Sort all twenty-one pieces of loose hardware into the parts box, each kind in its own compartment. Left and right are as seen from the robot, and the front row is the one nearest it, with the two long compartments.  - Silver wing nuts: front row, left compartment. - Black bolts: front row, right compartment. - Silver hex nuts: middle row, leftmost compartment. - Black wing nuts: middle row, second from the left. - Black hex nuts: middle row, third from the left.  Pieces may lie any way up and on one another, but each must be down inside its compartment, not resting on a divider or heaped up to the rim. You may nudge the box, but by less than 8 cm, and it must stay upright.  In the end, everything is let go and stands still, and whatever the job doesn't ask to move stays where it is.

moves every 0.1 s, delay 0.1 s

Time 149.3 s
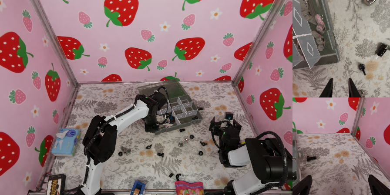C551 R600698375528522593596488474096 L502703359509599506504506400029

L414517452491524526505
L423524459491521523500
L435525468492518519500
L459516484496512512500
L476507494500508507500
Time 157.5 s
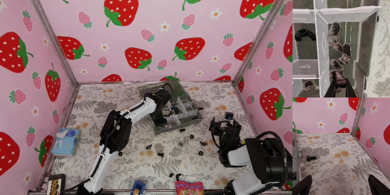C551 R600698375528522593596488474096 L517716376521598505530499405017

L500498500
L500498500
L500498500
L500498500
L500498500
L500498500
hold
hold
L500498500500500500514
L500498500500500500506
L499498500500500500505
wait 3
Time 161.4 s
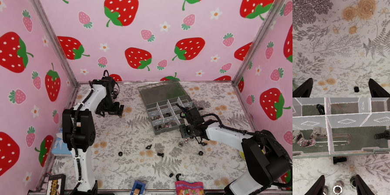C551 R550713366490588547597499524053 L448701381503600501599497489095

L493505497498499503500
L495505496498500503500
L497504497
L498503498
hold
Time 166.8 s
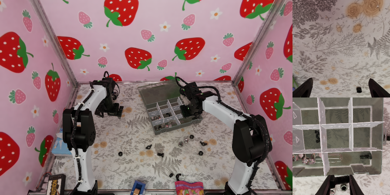C551 R551701386494595530597498526032 L446703380499600500599501489095

R505525487480496497490
R500532488489496499490
R498539491494497500490
R497545492495498500490
R495533497498498499490
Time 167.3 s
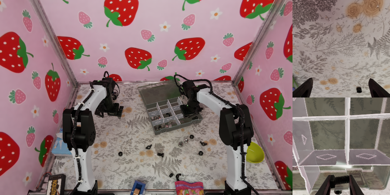C551 R555714387498600509596500527032 L446703380499600500599501489095

R494519502
R494505504
R496500502
R497500499
R497500497
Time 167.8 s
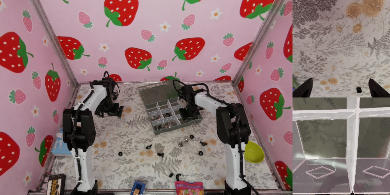C551 R554720388498599510596500527032 L446703380499600500599501489095

R498500496
R498500496
R498500496
R498500496
R499500497
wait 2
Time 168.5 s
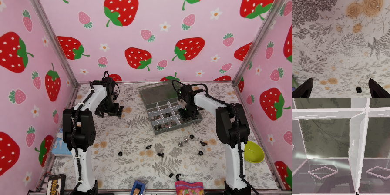C551 R553721387498600509596500528032 L446703380499600500599501489095

hold
hold
R500499502
R500499502
R500499502
hold
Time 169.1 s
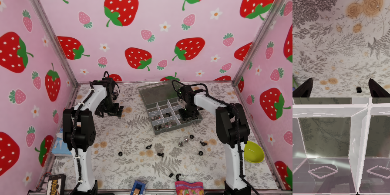C551 R553721387498600509596499529032 L446703380499600500599501489095

hold
R500499501501500500514
R500499501501500500506
R500499501501500500505
hold
hold
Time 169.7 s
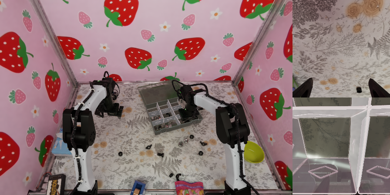C551 R553721387498600509596500529038 L446703380499600500599501489095

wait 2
R500495499
R500490498
R500471497
R501451496
R503440490501498500500
R505436481501497500500
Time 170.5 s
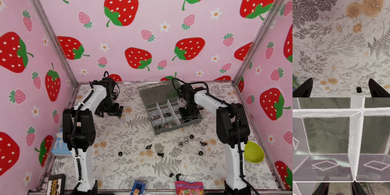C551 R554716387498600508596499529038 L446703380499600500599501489095

R512453457499493499500
R517472439497490498500
R522490421495487497500
R522499417495485497500
R521511421496484498500
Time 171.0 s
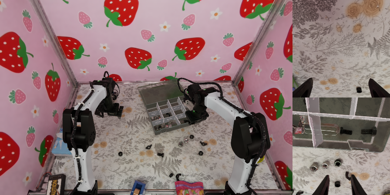C551 R560703367499600505593499538038 L446703380499600500599501489095

R520520425498483499500
R516528440499485500500
R512532453500488500500
R505524477502492501500
R501516492503495501500
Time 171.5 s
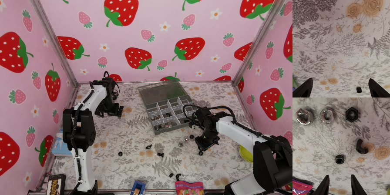C551 R568712338502600498585500553038 L446703380499600500599501489095

R499506502504497501500
R499502502503498501500
R500502499
R501502496
R501502495
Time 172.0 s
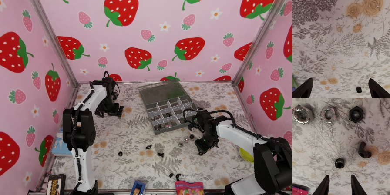C551 R568714339501600501583499556038 L446703380499600500599501489095

R501502495
R501501496
R500500498
hold
hold
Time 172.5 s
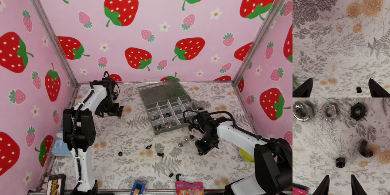C551 R568715338501600501583499556038 L446703380499600500599501489095

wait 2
R500505500500498500506
R500511500500496500506
R500523500500496500505
R500532501500496500500
R500530502
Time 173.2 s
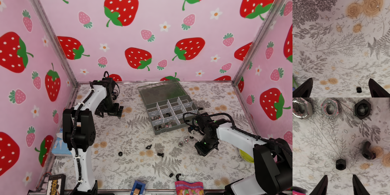C551 R568718337501600501581499558044 L446703380499600500599501489095

R499521505
R498510508
R498505507
R500505502
R500505500
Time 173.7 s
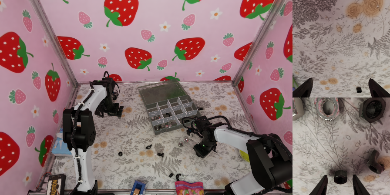C551 R568723338500600503580498560044 L446703380499600500599501489095

R501505499
R501505499
R501504499
R501502500
hold
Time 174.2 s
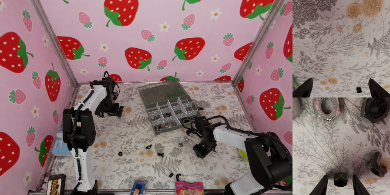C551 R568725338500600501580499560044 L446703380499600500599501489095

hold
hold
R500500500500500500460
R499500500500500500460
R499499500500500500478
R500499500500500500481
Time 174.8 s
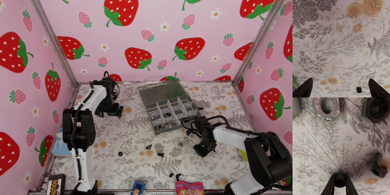C551 R568725337501600501580499560020 L446703380499600500599501489095

R500500500500500500481
R500499500500500500481
R500494500
R500489500
R497468508500502501490
R494446517502503501490
R484431542504507504490
R479429554504510506490
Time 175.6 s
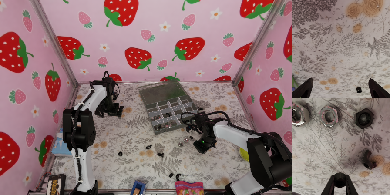C551 R566716342500600502580499560020 L446703380499600500599501489095

R476450563501513507490
R475475564498515508490
R474492565496517509490
R471495570498517511490
R469491575501517513490
